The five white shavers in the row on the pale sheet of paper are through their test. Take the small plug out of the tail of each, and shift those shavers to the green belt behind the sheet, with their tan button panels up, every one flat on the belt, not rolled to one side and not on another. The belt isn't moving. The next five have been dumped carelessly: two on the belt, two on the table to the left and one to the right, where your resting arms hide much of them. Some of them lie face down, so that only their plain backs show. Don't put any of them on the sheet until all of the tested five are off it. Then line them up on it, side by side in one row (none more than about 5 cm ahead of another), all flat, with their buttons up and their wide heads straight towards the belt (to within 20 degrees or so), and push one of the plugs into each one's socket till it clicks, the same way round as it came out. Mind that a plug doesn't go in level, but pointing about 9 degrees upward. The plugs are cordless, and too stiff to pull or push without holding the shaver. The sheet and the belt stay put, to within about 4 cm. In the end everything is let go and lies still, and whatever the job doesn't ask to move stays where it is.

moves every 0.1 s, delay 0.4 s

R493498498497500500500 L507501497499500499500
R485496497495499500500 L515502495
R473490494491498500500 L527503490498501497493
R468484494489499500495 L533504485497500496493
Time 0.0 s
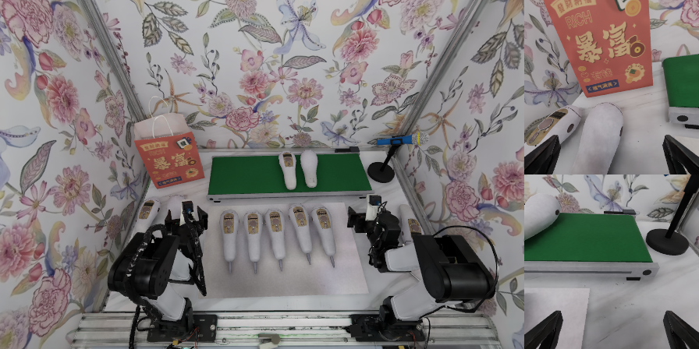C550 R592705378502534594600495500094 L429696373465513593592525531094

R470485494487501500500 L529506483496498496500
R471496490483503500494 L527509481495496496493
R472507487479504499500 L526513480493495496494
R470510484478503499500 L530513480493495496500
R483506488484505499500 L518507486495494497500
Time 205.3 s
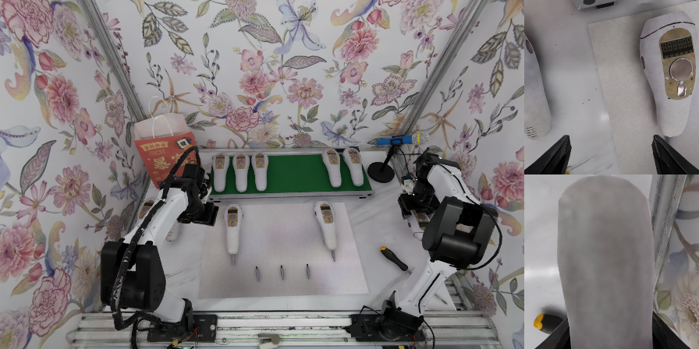C550 R633699365519598493598481503062 L449695361504598519599499484074

R501502500
R501502501
R500502501
R500502501
R500502501
R500502500
R500502500
R500502500
R500502500
R500502500
R496501499499497500490
R491501499499494500490
R481499499499487500490
R472497498498482500490
R465492496499477500490
R463486497501474500490
R463483496502473499490
R464484497501473499490
R464487496500473500490
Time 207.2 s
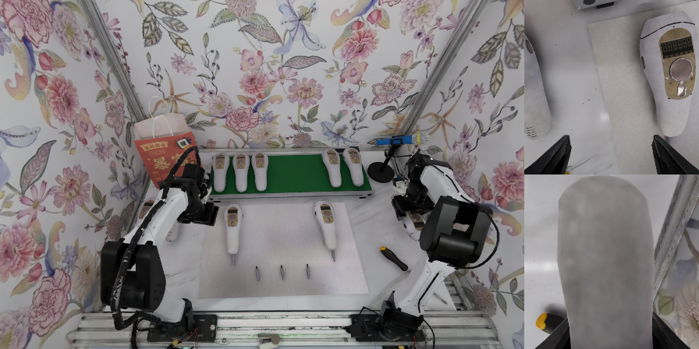C550 R627702366520598492597481515062 L449695361504598519599499484074

R464489496499473500490
R463490494499473500490
R461490494500472500490
R458491493500473500490
R456492494500473501490
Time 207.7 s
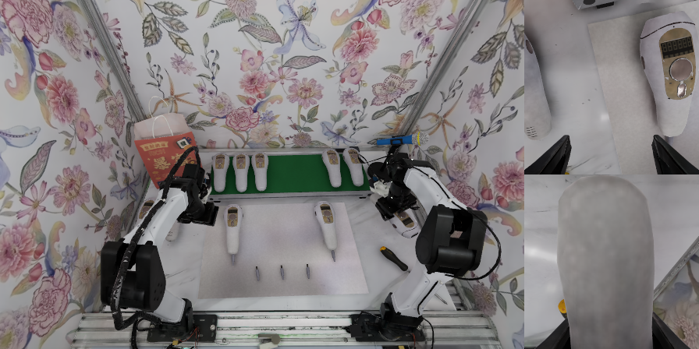C550 R612698366522598499587481546062 L449695361504598519599499484074

R469494496501481501490
R468495495501482501490
R465496495501481501490
R470495495501484501490
R465495496501481502490
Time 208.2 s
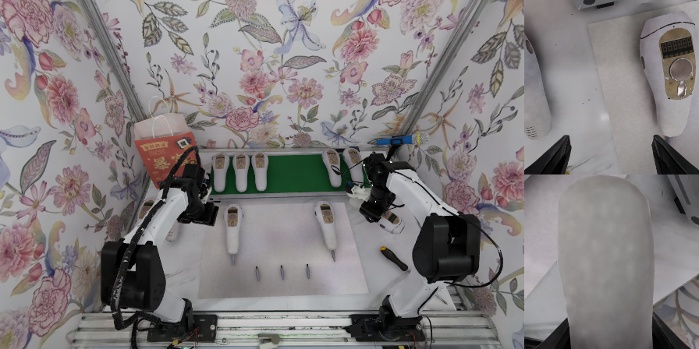C550 R595696365522597506565481573062 L449695361504598519599499484074

R463495496501480502490
R469495496501484502490
R464495496501482502490
R462495497501481503490
R468494498501484503490
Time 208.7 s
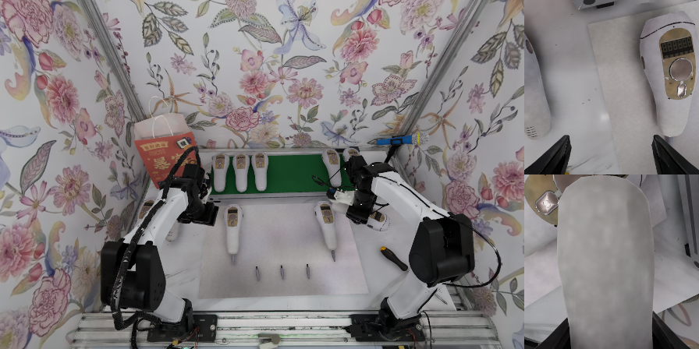C550 R583696364520597510547482586062 L449695361504598519599499484074

R464495499501482503490
R460495501501480503490
R464495503501483503490
R460498503501482503490
R458500502500481503490
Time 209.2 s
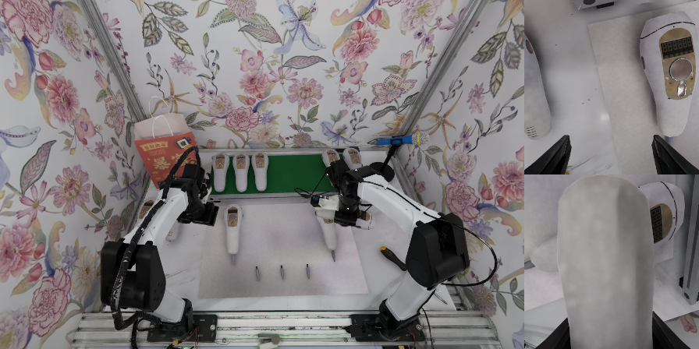C550 R570696362518598513526482595062 L449695361504598519599499484074

R464501502500483502490
R459500502500481503490
R457500502500480503490
R462500502500483503490
R458501501500481503490
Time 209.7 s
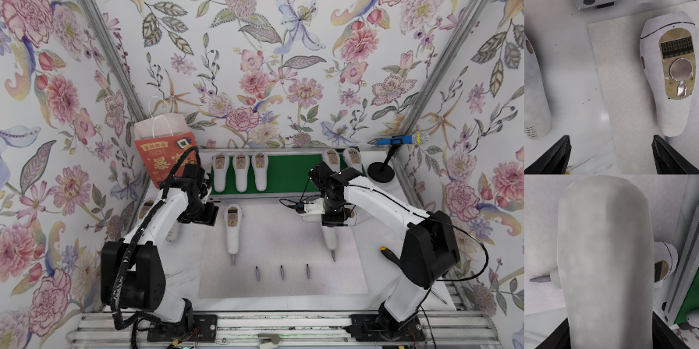C550 R557695362514598517504482598062 L449695361504598519599499484074

R456501500500480503490
R461500501500482503490
R457500501500481503490
R456500500499480503490
R462500501499482502490
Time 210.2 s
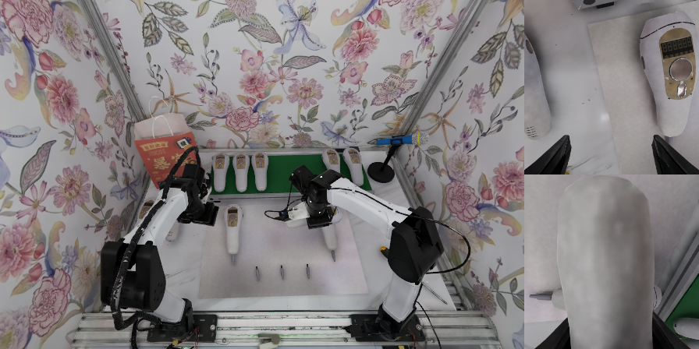C550 R543697362509598520481482597062 L449695361504598519599499484074

R460503498499480502490
R459505497499477502490
R467503498499482502490
R465505498499480502490
R463506499499478503490
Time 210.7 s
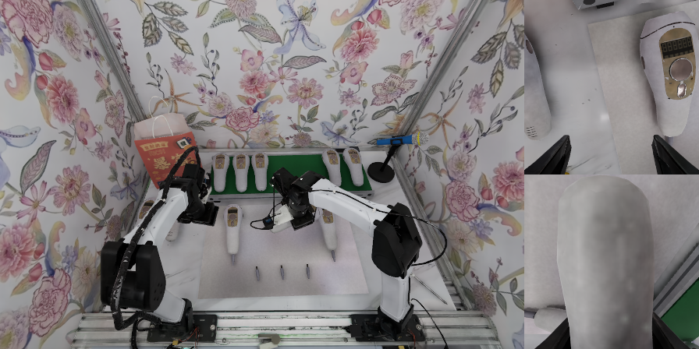C550 R528698363504598521460482590062 L449695361504598519599499484074

R457508499499474503490
R453510498499472503490
R453511497499470503490
R455511497499470503490
R462514498499470503490
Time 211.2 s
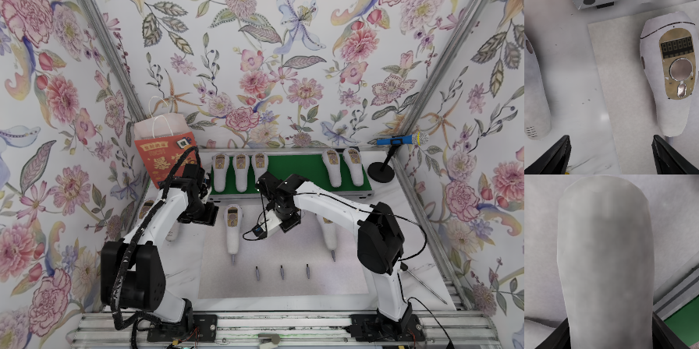C550 R516701362500598521439483577062 L449695361504598519599499484074

R468516498499471503490
R478512498499478503490
R482512499499481503490
R483510499500482504490
R483510500500483504490
